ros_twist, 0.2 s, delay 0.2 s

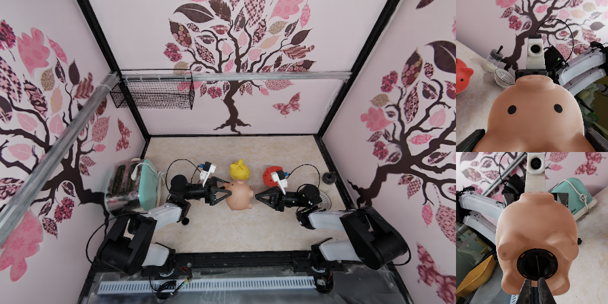R 196 -67 213, 5 100 7, 78 0 -62, 8. L 221 53 237, 2 -100 4, -78 1 62, 83. Camera -135 62 883, 65 -1 -76, -2 -100 0

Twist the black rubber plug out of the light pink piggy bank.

right_twist: {linear: {x: 0.004, y: 0.036, z: -0.003}, angular: {x: -0.01, y: -0.17, z: 0.00}}
right_gripper: {position: 0.008}
left_twist: {linear: {x: 0.000, y: 0.000, z: 0.000}, angular: {x: 0.00, y: 0.00, z: 0.00}}
left_gripper: {position: 0.041}
